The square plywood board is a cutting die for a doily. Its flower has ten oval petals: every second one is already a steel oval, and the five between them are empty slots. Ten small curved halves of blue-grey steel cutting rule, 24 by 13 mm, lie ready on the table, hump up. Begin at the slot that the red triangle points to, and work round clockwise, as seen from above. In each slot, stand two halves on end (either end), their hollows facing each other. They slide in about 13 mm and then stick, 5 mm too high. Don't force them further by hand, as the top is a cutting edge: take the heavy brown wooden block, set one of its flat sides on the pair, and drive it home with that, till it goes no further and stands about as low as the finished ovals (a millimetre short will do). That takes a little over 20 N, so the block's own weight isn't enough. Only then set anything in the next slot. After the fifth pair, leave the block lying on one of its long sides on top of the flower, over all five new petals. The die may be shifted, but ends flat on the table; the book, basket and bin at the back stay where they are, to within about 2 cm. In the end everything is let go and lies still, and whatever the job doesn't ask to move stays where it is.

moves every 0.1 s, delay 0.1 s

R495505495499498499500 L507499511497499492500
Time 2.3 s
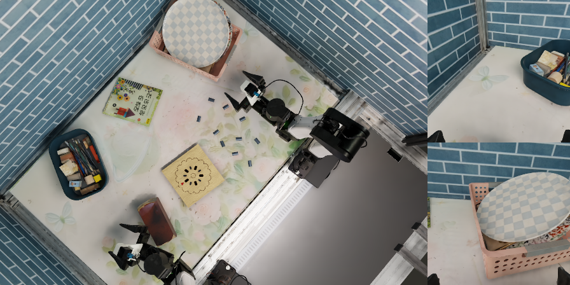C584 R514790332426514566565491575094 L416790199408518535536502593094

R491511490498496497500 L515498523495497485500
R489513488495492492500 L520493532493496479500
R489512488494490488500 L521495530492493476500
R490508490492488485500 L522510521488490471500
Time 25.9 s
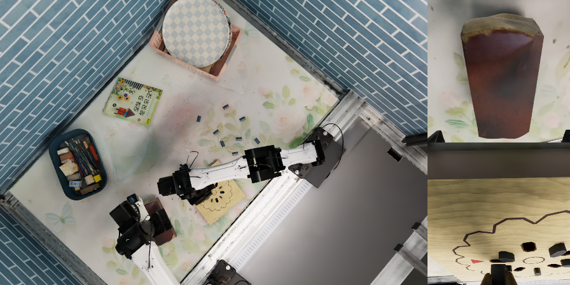C584 R490815231527590466579500561012 L447792209500600500589500545095

R501503500500499498500
R501502500
R501502500
R502501500500500499500
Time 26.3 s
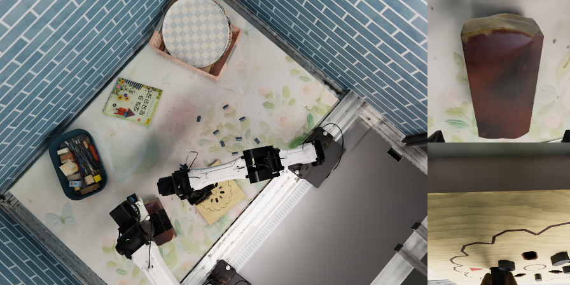C584 R490817231528590466579499561012 L447792209500600500589500545095

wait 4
R500501501
R499503502500500498500
R499503502500500498514
R499501502500500499512
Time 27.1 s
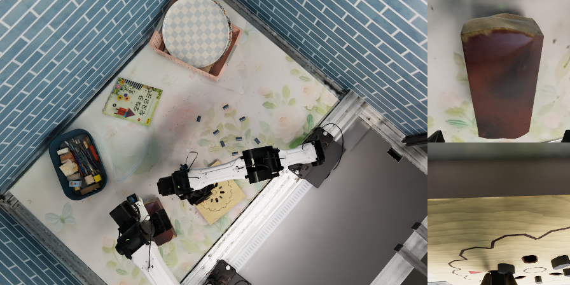C584 R490818231529589466579498561014 L447792209500600500589500545095

R500500503500500500507
R500499503
R500499503
R500500504
R500496503
R500492502501500501500
R501487501500500502500
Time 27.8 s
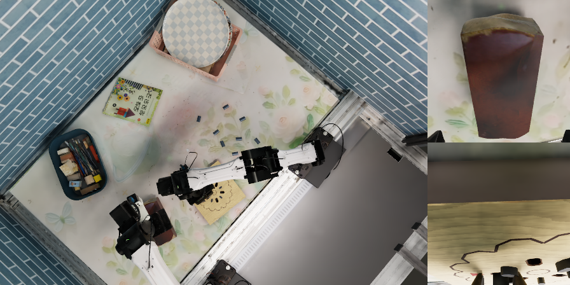C584 R490818231529589465579498561024 L447792209500600500589500545095

R500482501500500504500
R500475500499500505500
R499468500498500507500
R507469508498503507500
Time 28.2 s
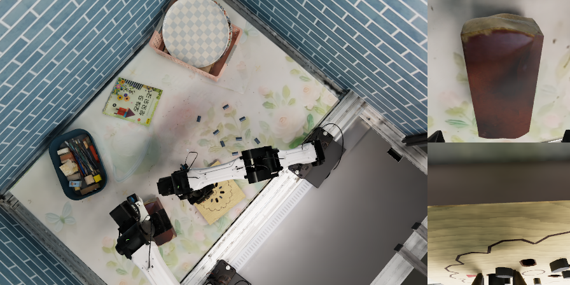C584 R491818232529590466579497561024 L447792209500600500589500545095

R516474516498505505500
R525481524499509505500
R522486529498512507500
R521488530498514509500
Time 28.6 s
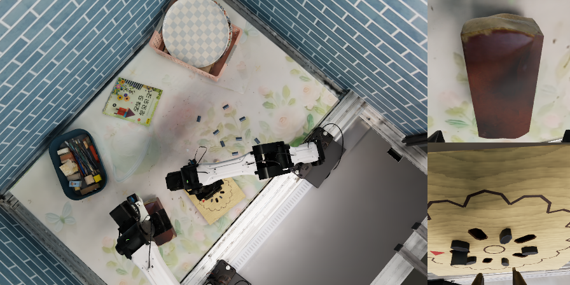C584 R500814237528590466581496558024 L447792209500600500589500545095

R507488519498511510500
R506489517498511512500
R509491519497512513500
R520493525497515512500
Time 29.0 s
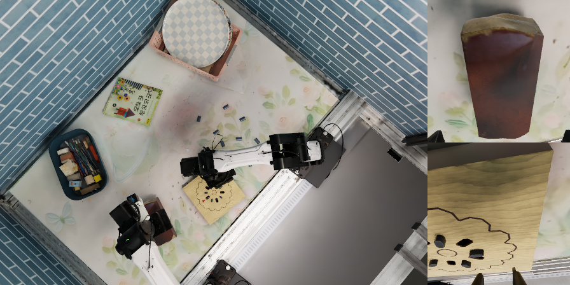C584 R508813245521591463587499549024 L447792209500600500589500545095

R509489520497513512500
R505489519498513515500
R506491518498513515500
R513493520498514514500
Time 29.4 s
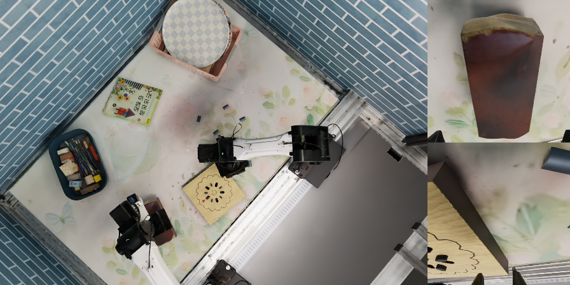C584 R516813253510592461593505537024 L447792209500600500589500545095

R504491516498511513500
R499492511498509512500
R499495509498508509500
R502497510498508507500
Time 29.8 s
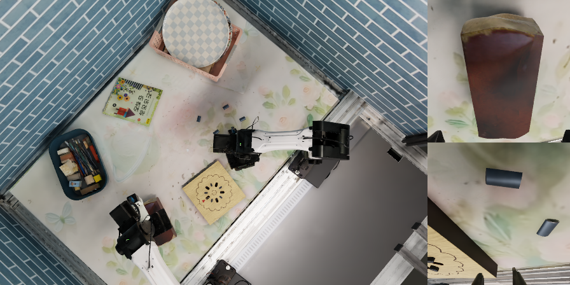C584 R522812259499592461596512526024 L447792209500600500589500545095

R501495509498507507500
R499494507498506507500
R499494505498505507500
R499494505499505507500
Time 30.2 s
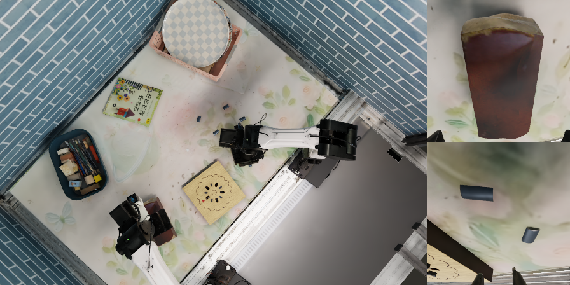C584 R525813262495592461597513520024 L447792209500600500589500545095

R499494505499505507500
R499494505499505506500
R497494504499504506500
R495494502499503505500
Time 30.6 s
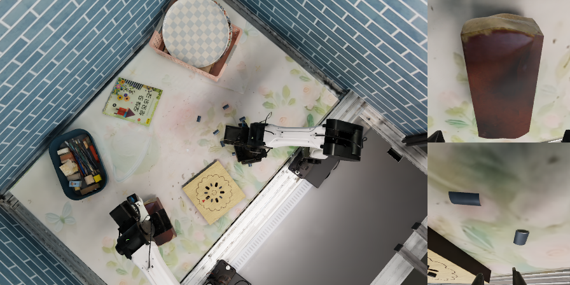C584 R527813264492592461598515516024 L447792209500600500589500545095

R494494501499502505500
R494494501499502505500
R494494501499502505500
R493494500499502505500
R494494500499501505500
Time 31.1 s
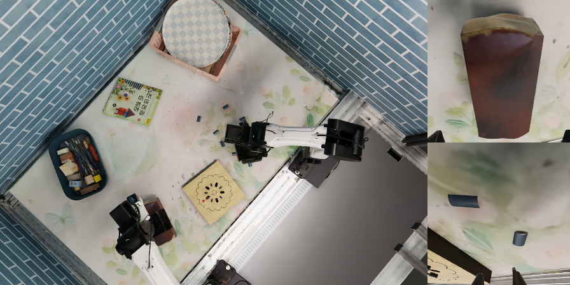C584 R526813264491592461598516515024 L447792209500600500589500545095

R496497499499500503500
R499499499
R500500499
hold
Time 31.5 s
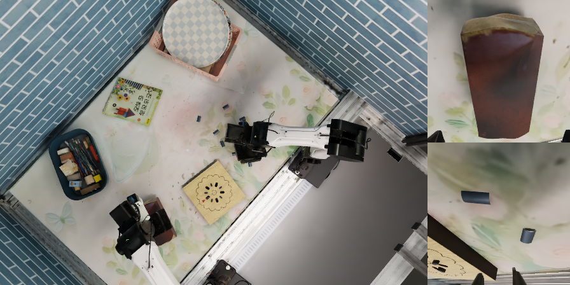C584 R525812264487591461597519514024 L447792209500600500589500545095

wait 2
R504510502499500496500 L500509500
R508520503498500491500 L500517501500498500500
R512527502498500487500 L500525501
R514530499497499485500 L498526504500497501500
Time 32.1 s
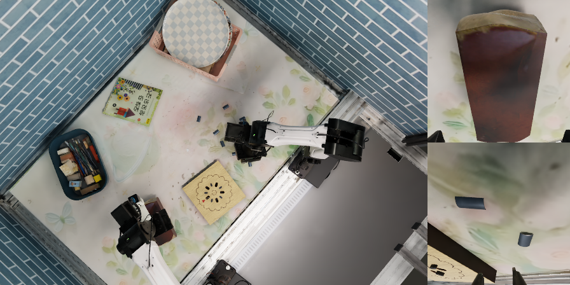C584 R526814265491591460598516512024 L447795209501600499589499545095

R512523498498499489500 L497527506501496502500
R509518498498499491500 L496528506501495502500
R508513499499499493500 L496529505501496502500
R508512499499499494500 L495529506501497502500
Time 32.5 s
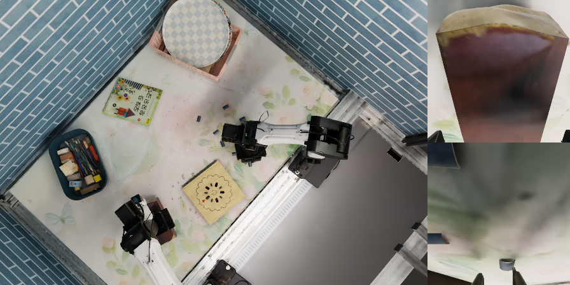C584 R529821264501591458599504512024 L448803208502600498588499547095

R507510499499499495500 L495529506502497502500
R506509499499499495500 L495527506502498502500
R506507499499499495500 L496519505502498502500
R505506499499499496500 L495511506502498502500
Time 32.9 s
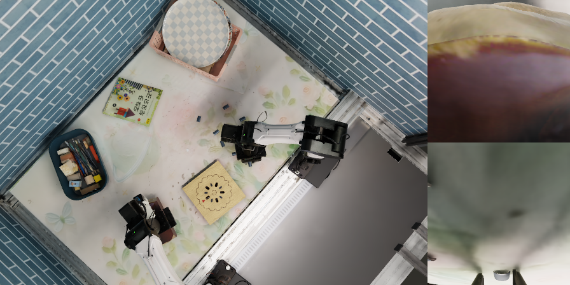C584 R530823264504590457599501512024 L448812208502600498588499548095

R504504499499499497500 L496505505
R504503500499499497495 L497503504501498501460
R504503500500499497495 L499503502500498500460
R504503500500499497495 L499503501499498500460
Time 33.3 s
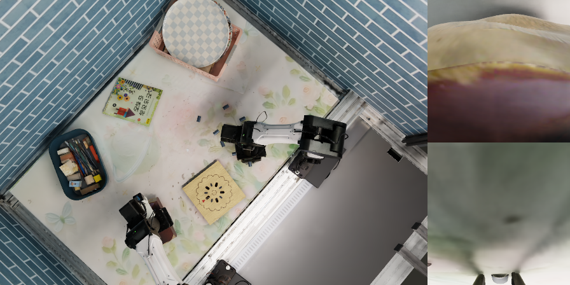C584 R531824264505590457599500512021 L447813209500600500588500548075

R503503500500498498495 L499503501499498500460
R503503500500498498495 L499503501499498500460
R503503500500499499495 L499503501499498500460
R503503501501499499495 L499503500
